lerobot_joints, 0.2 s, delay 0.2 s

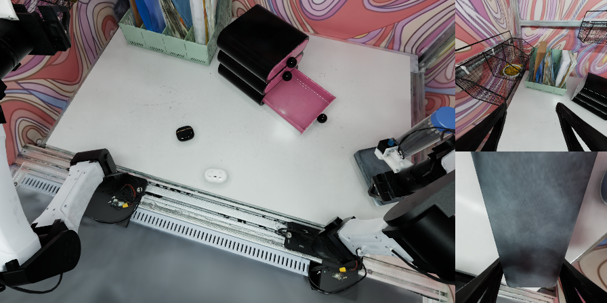R joints -36 86 48 -52 -1 -66, 189 -440 37, 2 1 -100, 49 -87 0, 75. L joints 26 35 68 -50 11 3, 198 362 387, 93 23 -27, 24 -97 0, 72. Camera -96 -66 696, 38 10 -92, 28 -96 0
{"right_j1.pos": -36.5, "right_j2.pos": 85.5, "right_j3.pos": 48.3, "right_j4.pos": -52.5, "right_j5.pos": -1.1, "right_j6.pos": -66.1, "right_grip.pos": 78, "left_j1.pos": 25.9, "left_j2.pos": 35.1, "left_j3.pos": 68.4, "left_j4.pos": -49.7, "left_j5.pos": 11.4, "left_j6.pos": 3.2, "left_grip.pos": 75}

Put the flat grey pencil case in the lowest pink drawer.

{"right_j1.pos": -32.3, "right_j2.pos": 84.4, "right_j3.pos": 44.8, "right_j4.pos": -49.9, "right_j5.pos": -1.1, "right_j6.pos": -57.9, "right_grip.pos": 63, "left_j1.pos": 25.9, "left_j2.pos": 35.1, "left_j3.pos": 68.4, "left_j4.pos": -49.7, "left_j5.pos": 11.4, "left_j6.pos": 3.2, "left_grip.pos": 75}
